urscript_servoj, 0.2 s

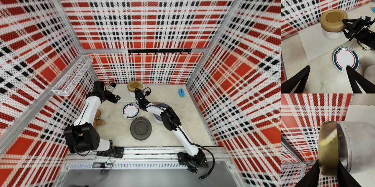R joints 47 153 118 27 26 93, 546 160 129, 93 34 -12, -12 -4 -99, 36. L joints 14 85 72 -42 24 31, 385 327 209, 61 -27 -75, -42 -91 0, 91. Camera -49 62 796, 64 6 -77, 8 -100 -1
servoj([0.8157, 2.6616, 2.0605, 0.4707, 0.4457, 1.6201]) # right
rq_move(157) # right
servoj([0.2400, 1.4766, 1.2618, -0.7408, 0.4274, 0.5341]) # left
rq_move(4) # left

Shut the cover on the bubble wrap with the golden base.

servoj([0.8178, 2.6579, 2.0586, 0.4718, 0.4455, 1.6224]) # right
rq_move(255) # right
rq_move(1) # left
